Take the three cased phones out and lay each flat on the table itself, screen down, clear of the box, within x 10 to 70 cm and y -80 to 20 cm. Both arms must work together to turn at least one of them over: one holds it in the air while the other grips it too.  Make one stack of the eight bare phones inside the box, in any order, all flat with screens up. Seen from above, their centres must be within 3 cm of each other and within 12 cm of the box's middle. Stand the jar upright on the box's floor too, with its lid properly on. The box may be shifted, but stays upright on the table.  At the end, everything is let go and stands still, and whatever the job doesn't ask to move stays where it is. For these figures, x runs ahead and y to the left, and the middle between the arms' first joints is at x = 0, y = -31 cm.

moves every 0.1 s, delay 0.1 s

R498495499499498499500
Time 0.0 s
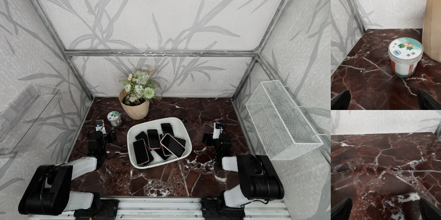C550 R571692367499540592600504499088 L406684366476537590597510521089

R497491498498497499500
R488480494495492497500
R479468493494487496500
R461464485491480493500
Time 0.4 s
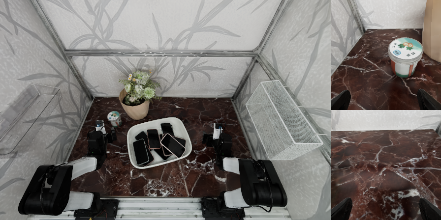C550 R570688365497543590600502502088 L406684366476537590597510521089

R445470476486475491500
R432485465480470488500
R431494459476469486500
R432500456476468485500
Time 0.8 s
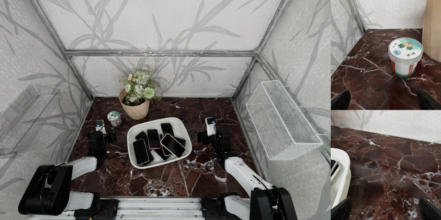C550 R550676360478552582595495529088 L406684366476537590597510521089

R433501454477468484500
R436502454480468484500
R438502456482469484500
R449507462484473484500
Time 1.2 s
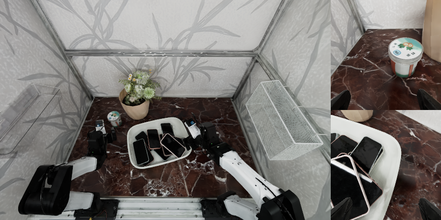C550 R526674349461570560578490561088 L406684366476537590597510521089

R457509468486477486500
R473509478490483489500
R483508485493487492500
R493503491496492495500
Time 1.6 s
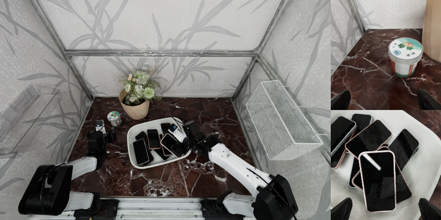C550 R515677342460580544564491576088 L406684366476537590597510521089

R495499495498495498500
R495495497500496500500
R495494498500497500500
R494494498500497500500
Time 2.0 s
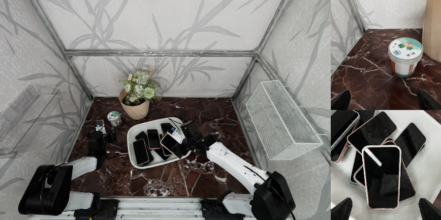C550 R515679341461583540561490579088 L406684366476537590597510521089

R494493499
R495494500
R498498499
R499501498
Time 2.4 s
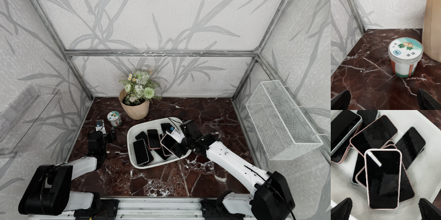C550 R514677341461583540560490580088 L406684366476537590597510521089

R499501498
hold
hold
hold
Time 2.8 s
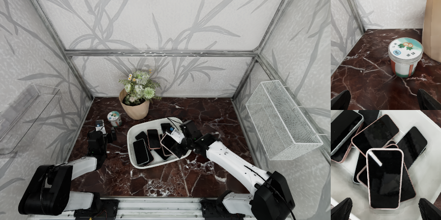C550 R514677340460583539559490580088 L406684366476537590597510521089

hold
R499503502
R497507503501500501500
R493516507501501502500
R489524510502501503500
R488529511
R488528511501502503500
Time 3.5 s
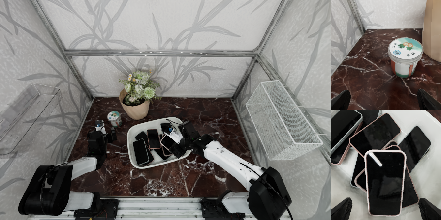C550 R512684342460583538558491581088 L406684366476537590597510521089

R490519511502502503500
R492513510503502503500
R495507507502502503500
R497504504502502502500
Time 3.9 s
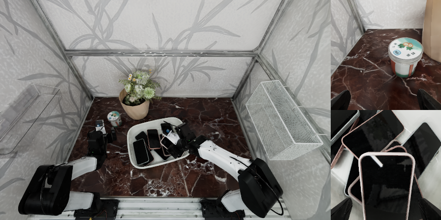C550 R509688344459583539559491581088 L406684366476537590597510521089

R499503502
R501504501
R502505500
R502505500
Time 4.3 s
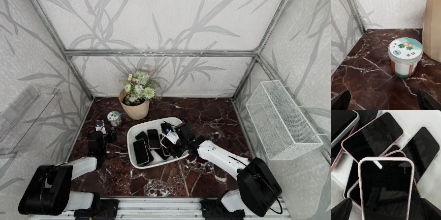C550 R508688345458582540559490580088 L406684366476537590597510521089

R502504500
R502502501
R501501502
R501501501
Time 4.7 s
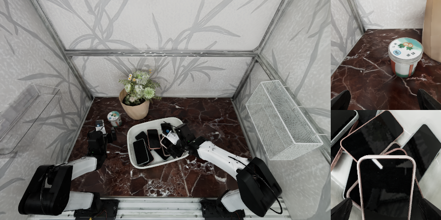C550 R508689345458581540560491580088 L406684366476537590597510521089

R501500501
hold
hold
hold
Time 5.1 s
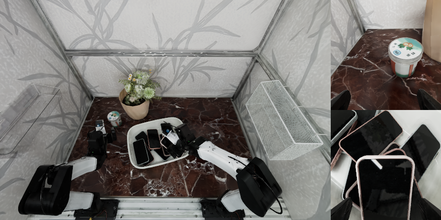C550 R508689345459581541560491579088 L406684366476537590597510521089

R500503501
R499506503
R498508503
R497508504
R497507504
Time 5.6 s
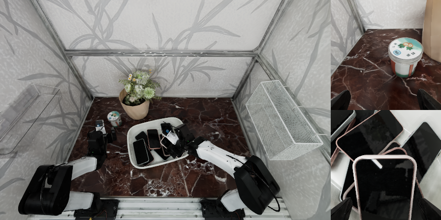C550 R508692346459582540560491579088 L406684366476537590597510521089

R496506505
R497504503
R498501502
hold
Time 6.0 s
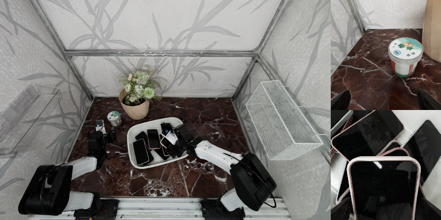C550 R508693347459582540560491579088 L406684366476537590597510521089

hold
hold
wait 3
R499500500500500500468
R499501500500500500468
